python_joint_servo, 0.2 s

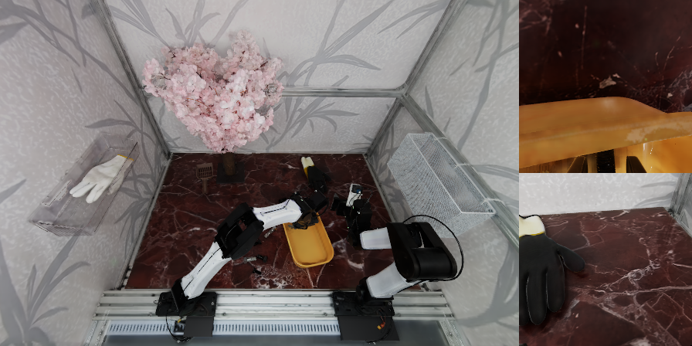R joints 2 91 20 52 11 2, 385 -326 103, 93 -17 -34, -17 -99 2, 92. L joints -57 136 109 -40 -7 -68, 309 -145 30, 29 -25 -92, 16 -94 30, 22. Camera -115 61 880, 63 -1 -77, 0 -100 1
right.servo_j([0.031, 1.589, 0.341, 0.903, 0.189, 0.042])
right.gripper.move(0.092)
left.servo_j([-0.995, 2.382, 1.900, -0.706, -0.115, -1.195])
left.gripper.move(0.022)

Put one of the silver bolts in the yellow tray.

left.servo_j([-0.981, 2.291, 2.017, -0.949, -0.094, -1.048])
